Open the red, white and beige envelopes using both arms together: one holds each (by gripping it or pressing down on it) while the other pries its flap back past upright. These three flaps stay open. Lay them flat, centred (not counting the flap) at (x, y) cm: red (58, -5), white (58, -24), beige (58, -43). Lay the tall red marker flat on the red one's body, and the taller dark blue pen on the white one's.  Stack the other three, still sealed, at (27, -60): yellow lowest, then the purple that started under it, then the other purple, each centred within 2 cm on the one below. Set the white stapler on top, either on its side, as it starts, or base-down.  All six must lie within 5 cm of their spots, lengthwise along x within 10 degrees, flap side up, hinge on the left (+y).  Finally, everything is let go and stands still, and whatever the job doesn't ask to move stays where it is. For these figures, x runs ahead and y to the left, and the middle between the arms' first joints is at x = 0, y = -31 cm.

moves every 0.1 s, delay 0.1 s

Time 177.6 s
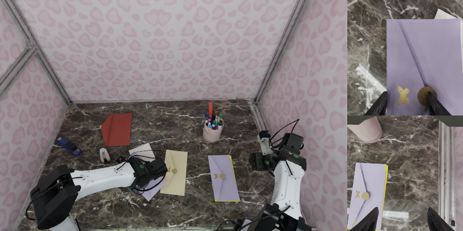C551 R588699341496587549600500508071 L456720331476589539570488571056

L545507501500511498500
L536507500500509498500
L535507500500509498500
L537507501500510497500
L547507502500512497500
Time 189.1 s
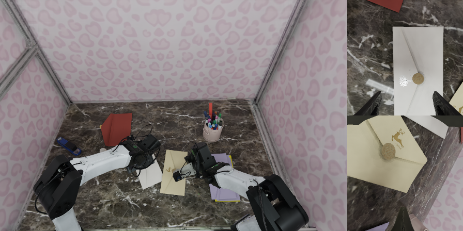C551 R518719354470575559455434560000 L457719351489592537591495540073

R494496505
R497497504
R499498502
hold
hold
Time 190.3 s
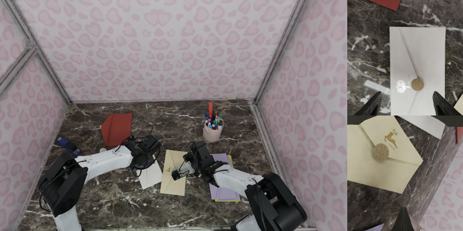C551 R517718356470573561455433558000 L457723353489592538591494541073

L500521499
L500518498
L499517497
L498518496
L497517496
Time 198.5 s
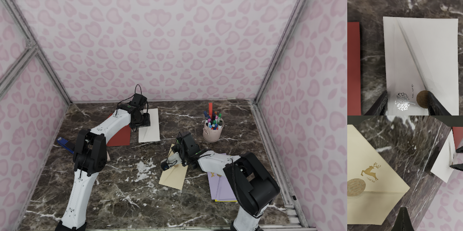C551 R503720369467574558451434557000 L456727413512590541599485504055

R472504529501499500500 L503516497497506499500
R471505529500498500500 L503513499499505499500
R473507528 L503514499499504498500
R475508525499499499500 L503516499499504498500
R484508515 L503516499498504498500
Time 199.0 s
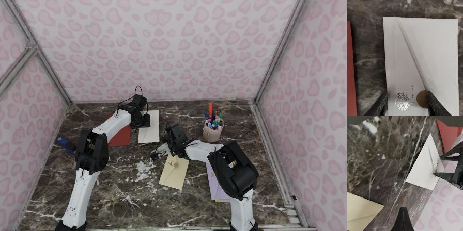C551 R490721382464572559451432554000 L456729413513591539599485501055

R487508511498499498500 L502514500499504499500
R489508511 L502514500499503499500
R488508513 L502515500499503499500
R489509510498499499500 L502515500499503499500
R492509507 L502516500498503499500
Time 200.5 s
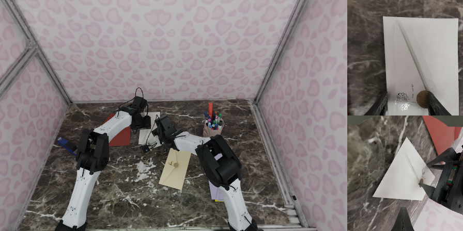C551 R480722391463573558450432553000 L457733414515591538599484498055

R500506501 L499504499
R500504500 L499504499
L499504498
L498504497
L498504497
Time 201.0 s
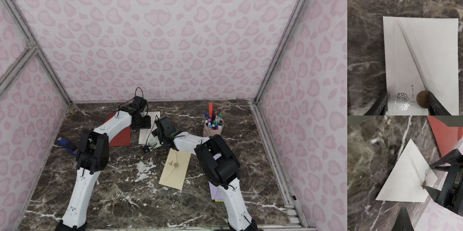C551 R480724392464574557449433554000 L457733414516591538599484498055

L498504497
L498504497
L498504497
R497507500 L499504497
R495514500 L499504497
R492519500 L499504497
R491520500 L499504498
R494517502 L499504497
R498513504 L499504498
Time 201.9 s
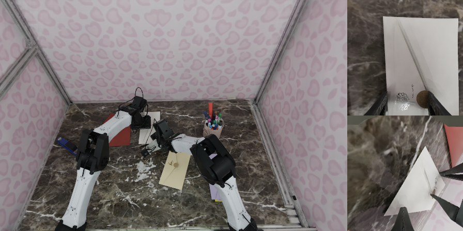C551 R478730390464576555447435555000 L457733414516591538599484498055

R501511505502501502500 L499501498499499493500
R503512503 L498499499499499485500
R504512501 L499497499499500478500
R505512499 L499495500498500474500
R507512498 L499495500498500473500
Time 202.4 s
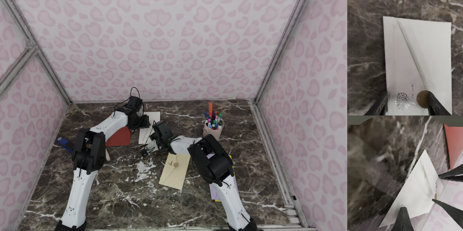C551 R476732392462573557449432552000 L457732414529588538595470497055

R507512497 L500496499499499473500
R508512496 L500496498499499474500
R506512495 L500496499499499474500
R506512495497501498500 L500496499499499475500
R505511494497501498500 L500496498499498475500
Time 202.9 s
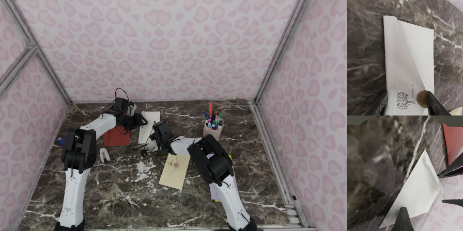C551 R475733393461571558449430551000 L455730415558573537579439498055

R505511494497501497500 L500496498499498476500
R505511494496501497500 L500495498499498476500
R506511494496501497500 L502497498499498484500
R506511495496501497500 L503498498498499491500
R505510495497501498500 L504499499498499496500
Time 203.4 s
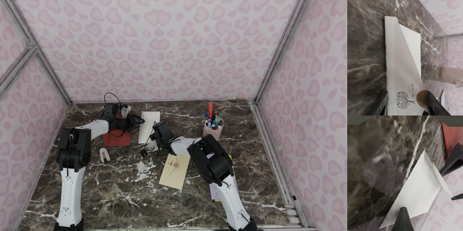C551 R475733393461571559450430551000 L454730415576553538558418498054

R505509495497500498500 L504499499
R505509495497500498500 L506495499498499501514
R504509495497500497500 L508491499499499502513
R504509495497500497500 L510489499499498511521
R504509495497500497500 L511489499499497521514
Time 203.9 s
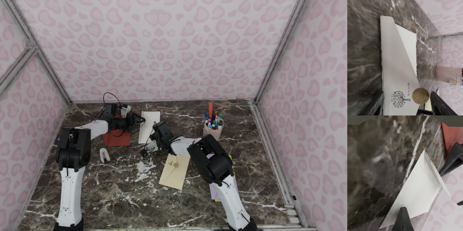C551 R475733393461571559450430551000 L454728415579550537554416499069

R505509495497500497500 L510491499499497529508
R505509496497500497500 L508493498500498532500
R505509495497500497500 L507493496501500533500
R504509495497500497500 L505492496502501532500
R504509495497500497500 L503492497502502531500
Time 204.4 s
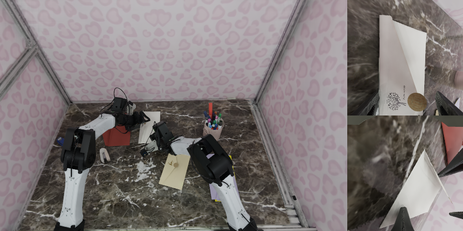C551 R475733393461571559450430551000 L457728415558572537577436503080

R505509495497500497500 L501491500503502530500
R505508496497500497500 L498490501504502530500
R504508495497500497500 L496489501504501530500
R504508495497500498500 L488485501504501531500
R504508495497500498500 L481480502504501531500
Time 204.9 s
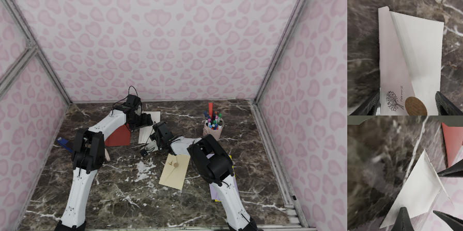C551 R475733393461571559450430551000 L458731413531589534594467502080

R504508495497500498500 L480478503504502523500
R504508495497500498500 L482476505505502514500
R504508495497500498500 L487477506505502507495
R504508495497500498500 L491476508506502504495
R504508495498500497500 L490474511507502502495
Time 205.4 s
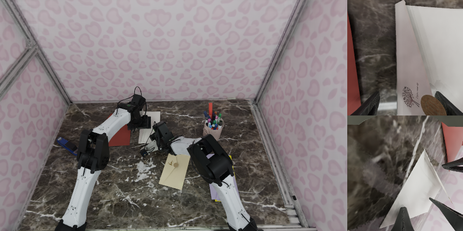C551 R475733393461571559450430551000 L453732412511594532599488500077

R504508495497500497500 L487473513507501501495
R504508495497500498500 L486471514507501501495
R504508495497500498500 L487469514507501501495
R504508495497500498500 L489468514507502500495
R504508495497500498500 L490467515507502500495
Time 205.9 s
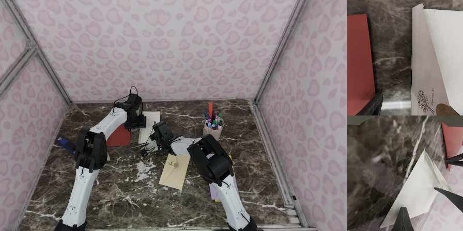C551 R475733393461571559450430551000 L448732413509595531599490501069

R504508495497500498500 L490469516508502499495
R504508495497500498500 L491472515507502499495
R504508495497500498500 L494474513507502499495
R504508495497500497500 L497476512507503499495
R504508495497500497500 L499478511507503499495
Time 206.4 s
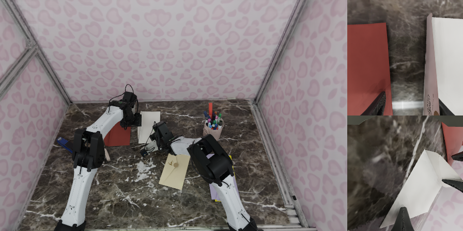C551 R475733393461571559450430551000 L443731415509595531600490501060

R504508495497500498500 L498480511507502499495
R504508495497500498500 L496482511507502499495
R504508495497500498500 L496483511507502499495
R504508495498500498500 L498480511507502499495
R504508495497500498500 L501477512508502499495
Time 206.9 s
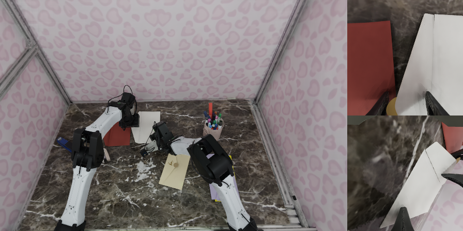C551 R475733393461571559450430551000 L441733415509595531600490501051

R504508495497500498500 L503475512508502499495
R504508495497500498500 L504475511508502499495
R504508495498500498500 L504475511508502499495
R504508495498500498500 L504475511508502499495
R504508495497500498500 L504476510507502499495
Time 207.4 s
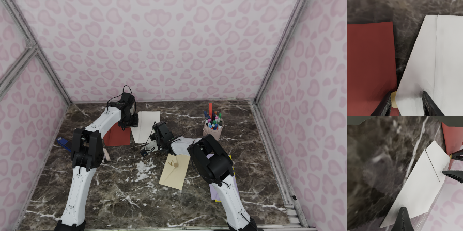C551 R475733393461571559450430551000 L440733415509595531600491500044

R504508495497500498500 L503477508506501499495
R504508495497500498500 L503478506505501499495
R504508495498500498500 L503478506505500499495
R504508495498500498500 L502481505504500499495
R504508495497500498500 L502487504503500499495
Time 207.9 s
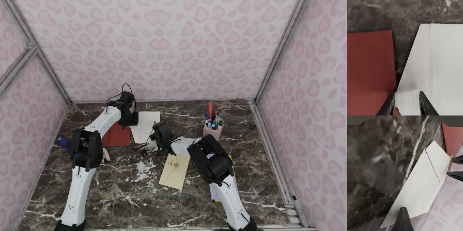C551 R475733393461571559450430551000 L441729417510593535599490499034

R504508495497500498500 L502494502
R504508495497500498500
R504508495498500498500
R504508495498500498500
R504508495498500498500 L500503500
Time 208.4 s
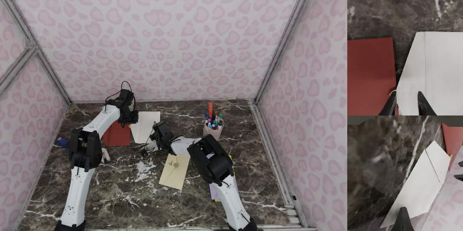C551 R475733393461571559450430551000 L441726418510592537599489498031

R504508495497500498500 L500503499
R504508495497500498500 L500504499
R504508495497500498500 L500504499
R504508495498500498500 L499504498
R504508495498500498500 L499504498
R504508495498500498500 L499505498
R504508495497500498500 L500505498
R502504498498500498500 L500505498
R500499500499500499500 L500505498
R499489502501500500500 L499504498
R498479503503500502500 L499505498
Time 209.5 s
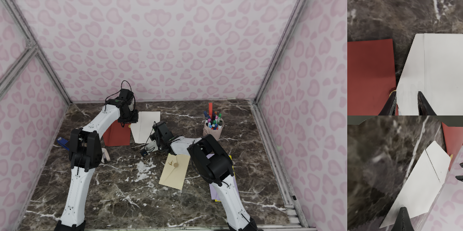C551 R475733393461571559450430551000 L441726418511592538599489498031

R497471504504500503500 L500504498
R496463505505500504500 L500504498
R507446501504501503500 L504489494502500500500
R518429498504503503500 L509474491505500499500
R514430502507503505500 L508472493505500499500
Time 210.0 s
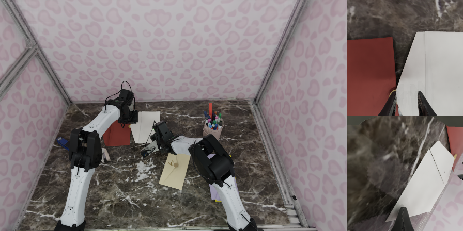C551 R478732389465576555447436555000 L441727417510593536599490499031

R518413507511505508500 L519447490509501498500
R504414518516504511500 L517450496510501498500
R495417523518502513500 L512461496508500499500
R485424529520501514500 L505475502506499499500
R482432529519501514500 L499488503504498500500
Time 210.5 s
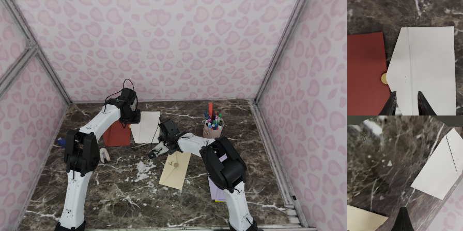C551 R489727382473583548445446563000 L446717412513591539599488495031

R481433529520501515500 L497492502503498500500
R480432531520501515500 L497492502503498500500
R480433531520500515500 L498489503503498500500
R496421523518502513500 L511468492505500500500
R510435514515503511500 L519461482505502500505
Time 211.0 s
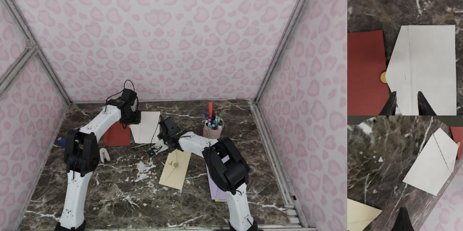C551 R489723383471581551446443562000 L446718411512591539599489496031

R522456504510504507500 L525459474505503500505
R525485496504504504500 L529467472503504500500
R526507491500503501500 L528492470501504501509
R528510489500503501500 L525513468499504502509
R523503492502502502500 L519522472498503502500
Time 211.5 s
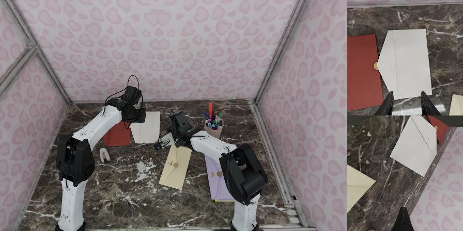C551 R498707384470575559454434559000 L455702404514588546599488491039

R523495494503502503500 L523519475500503501508
R523493495504502503500 L526511478504503500508
R520495495504501503500 L523504481505502499505
R523498493503501502500 L526502480505503499509
R525499492503501502500 L528503480505502499509
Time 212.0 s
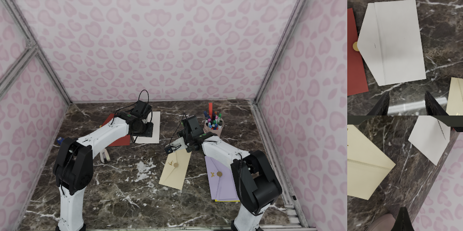C551 R512709378476577558457437565000 L463711390513590542599492486051

R521499493503500502500 L523505482504502500505
R523498493503501502500 L525508478503502500509
R524499492503500501500 L525508476504503500508
R521501492502500501500 L521506479503502500500
R524502491502500500500 L524505477504502500509
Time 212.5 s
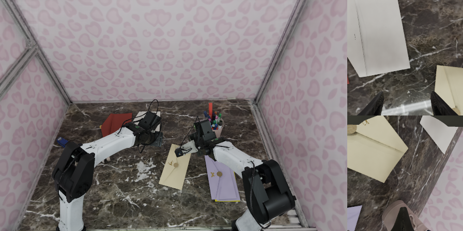C551 R524709373479578559461438569000 L473713380515588545598492482067

R525502490501500500500 L526505477504502499509
R522503491 L521506480503502500505
R524506491501500500500 L523507477503502500500
R522509490501499501500 L522507478503502500500
R522510490501499500500 L520507478503501501500
